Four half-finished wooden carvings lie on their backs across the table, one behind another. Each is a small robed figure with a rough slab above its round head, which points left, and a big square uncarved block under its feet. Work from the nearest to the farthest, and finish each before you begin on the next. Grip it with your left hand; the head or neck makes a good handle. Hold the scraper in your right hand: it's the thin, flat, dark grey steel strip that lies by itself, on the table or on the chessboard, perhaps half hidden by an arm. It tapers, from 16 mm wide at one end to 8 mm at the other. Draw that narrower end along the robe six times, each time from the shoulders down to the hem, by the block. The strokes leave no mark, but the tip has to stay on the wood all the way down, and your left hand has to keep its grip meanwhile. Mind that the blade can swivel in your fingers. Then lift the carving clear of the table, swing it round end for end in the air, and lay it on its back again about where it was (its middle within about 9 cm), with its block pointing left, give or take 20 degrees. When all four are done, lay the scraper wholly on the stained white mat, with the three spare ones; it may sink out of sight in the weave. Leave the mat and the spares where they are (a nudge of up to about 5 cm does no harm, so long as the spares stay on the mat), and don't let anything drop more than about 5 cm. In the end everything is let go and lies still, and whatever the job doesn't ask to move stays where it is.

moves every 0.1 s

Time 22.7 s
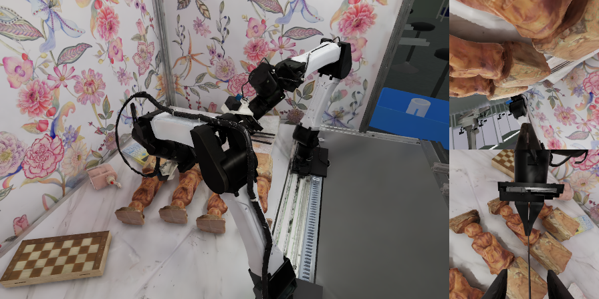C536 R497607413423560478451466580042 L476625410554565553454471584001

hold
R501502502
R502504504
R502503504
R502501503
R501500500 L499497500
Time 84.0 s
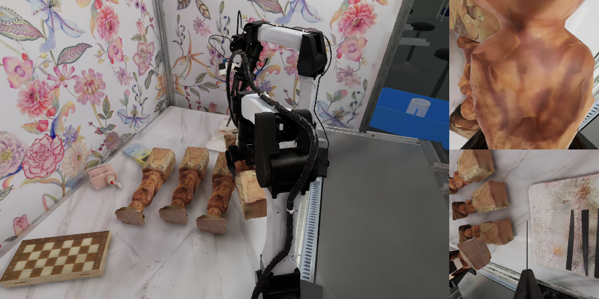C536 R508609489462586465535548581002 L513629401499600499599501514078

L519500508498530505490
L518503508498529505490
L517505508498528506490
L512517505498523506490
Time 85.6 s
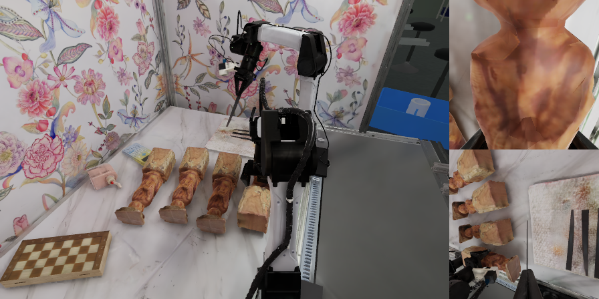C536 R508609489462586465535548581002 L525652407498600501597502474078

L493515492498502505490
L493517491497502505490
L493514491497502504490
L493511491497502504490
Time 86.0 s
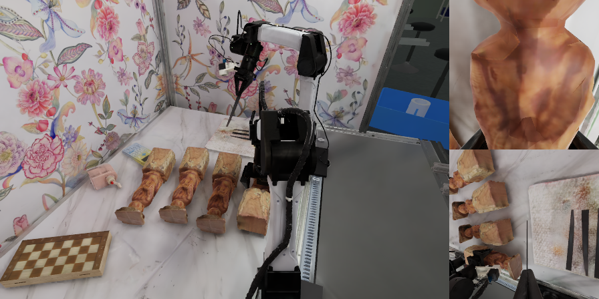C536 R508609489462586465535548581002 L525654408498600500596502474078

L493508491498502504490
L494507491498502504490
L494507490497502504490
L494504491498501504490
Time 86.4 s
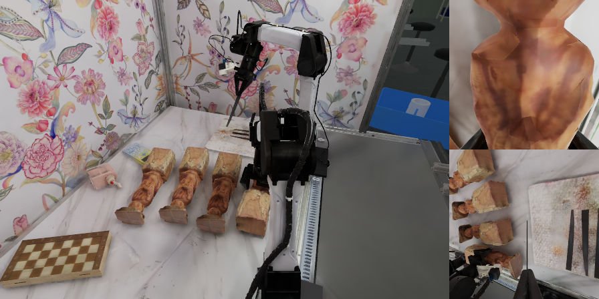C536 R508609489462586465535548581002 L525656407496600500596504473078

L495503493498501503490
L497502494
L498500496
L499500497
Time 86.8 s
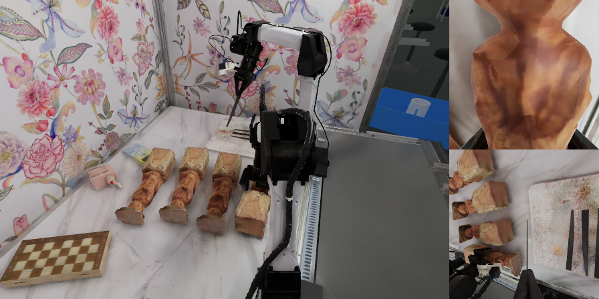C536 R508609489462586465535548581002 L524656406494600499596505472078

L499499497
L500500497
L500500498
L500500498
L500500498
L500500498
L500500498
L500500498
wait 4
L500500498499500500519
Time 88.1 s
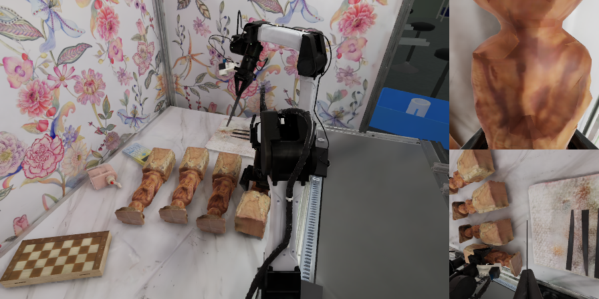C536 R508609489462586465535548581002 L524656406494600499596506471078

L500500499500499500519
L501500499500499500517
L501502505
L501504507
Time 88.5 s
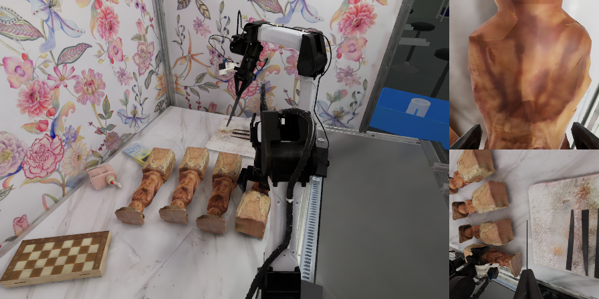C536 R508609489462586465535548581002 L524655404493600497596506471095

L501504507
L502490506
L503477504
L503462504
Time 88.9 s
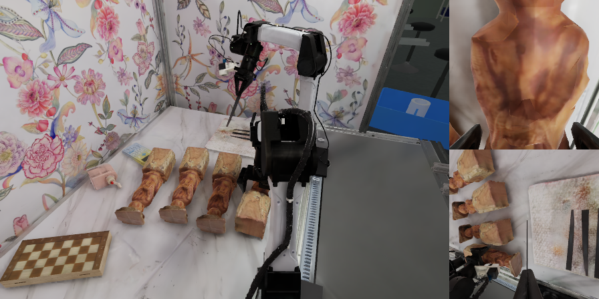C536 R508609489462586465535548581002 L524654404493600497596506471095

L503450504
L502451502
L500455495500494499500
L497459490498490499500
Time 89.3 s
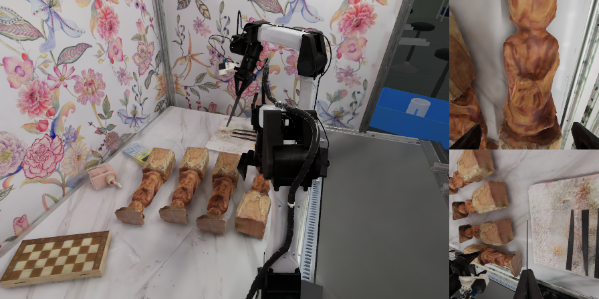C536 R508609489462586465535548581002 L524640406493600500596507473095

L492469486498484499500
L487476484499479499500
L482484481500475498500
L480489482500472498500
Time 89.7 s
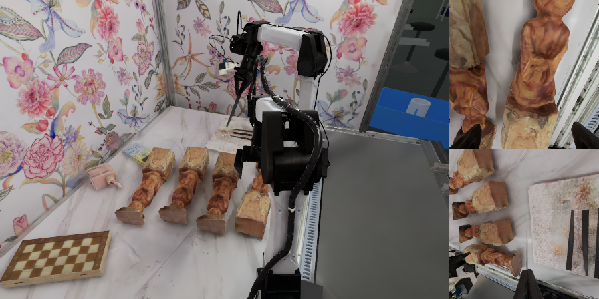C536 R508609489462586465535548581002 L520633401493600499599506491095

L480494481500471498500
L482496481500471498500
L482497482500471498500
L482496483500471498500
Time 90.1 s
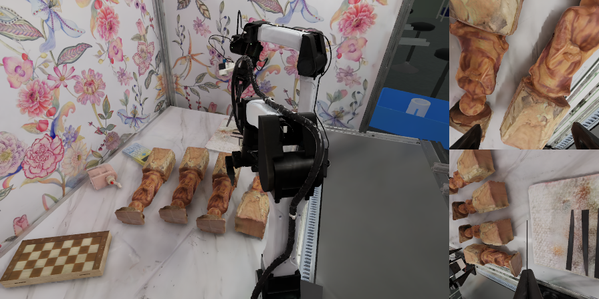C536 R508609489462586465535548581002 L513632395494600497598506518095

R498501488499498500500 L482495483501471498500
R497502475498496501500 L482496483501471498500
R495503462497494501500 L485496483501473498500
R494500454498492503500 L486496486501475497500
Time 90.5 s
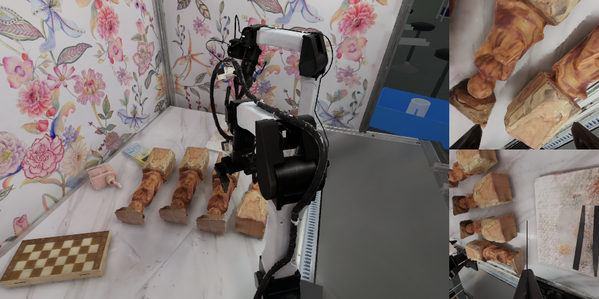C536 R508611482466586461532549581002 L506631390495600497590506544095

R493496457498493505500 L489497488500479497500
R493496458498494505500 L490498489500480497500
R492498458497495504500 L490499488500481498500
R491499455497494504500 L490500487500480498500
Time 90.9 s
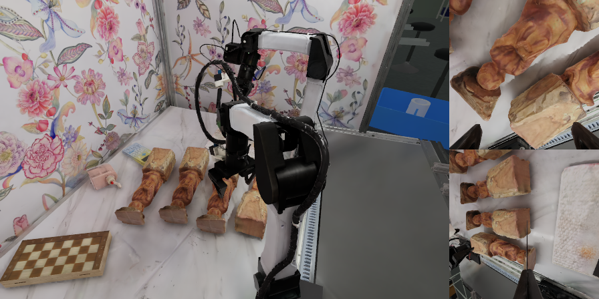C536 R507611468468584456524552582002 L502630387497600496580504560095

R491499454497494505500 L489500487501480498500
R491498455497495505500 L489501488501480498500
R490498456496495505500 L488501489501480498500
R489498456496495505500 L488502490501480498500
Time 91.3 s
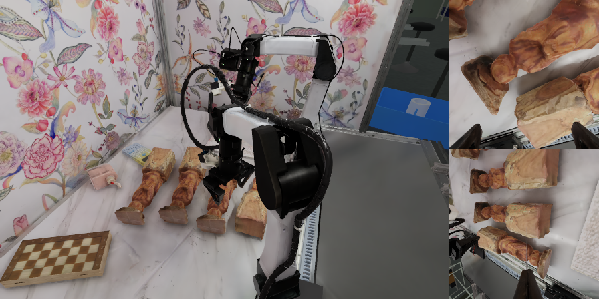C536 R505612453471582450516555582002 L498631382499600496567504574095

R489499455496495505500 L488502490501480499500
R490498455496495505500 L488502490502481499500
R490497455496495506500 L488502491502481499500
R489497455496495506500 L487502492502480499500
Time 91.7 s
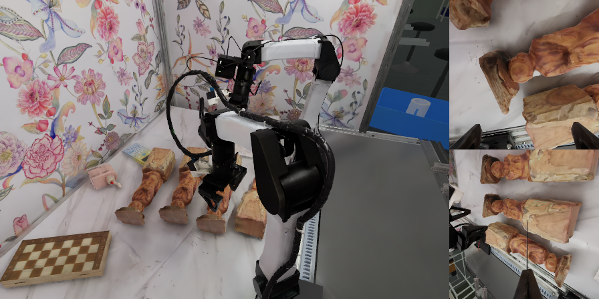C536 R504614438475580445510558581002 L494632378501600495552504585095

R488497455495495506500 L487503492502480499500
R488497456495495506500 L488503492502481499500
R488497461495496505500 L489502493502483499500
R488499466496496504500 L490501495502485499500
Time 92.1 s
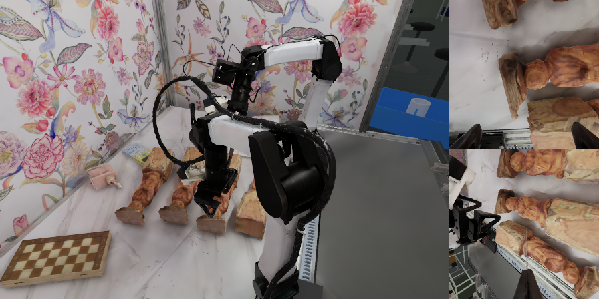C536 R503613424477577441502561579002 L490633375502600496537503593095

R489500472497497504500 L492501496502487499500
R490500480498498503500 L495501497502490499500
R491499483498499504500 L496501498502492499500
R492499485498499503500 L497500498502492499500
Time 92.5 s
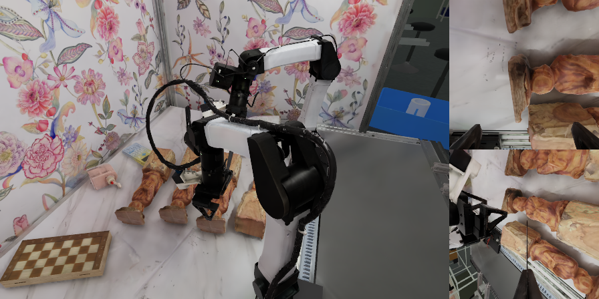C536 R502614418478576439500563578002 L488634373502600497529502596095

R492499485498498504500 L496500498501493499500
R493500486499498503500 L496500498501493500500
R493500487499498503500 L497500499501494500500
R493500487499498503500 L497500498501494499500
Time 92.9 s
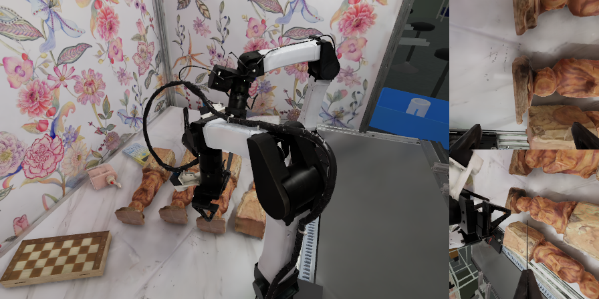C536 R501615415479576438499563577002 L488634373502600497524502597095

R493499487498498504500 L496500498501494499500
R493498489498498504500 L497500498501495500500
R493497491499499504500 L498500499501496500500
R494498493499499503500
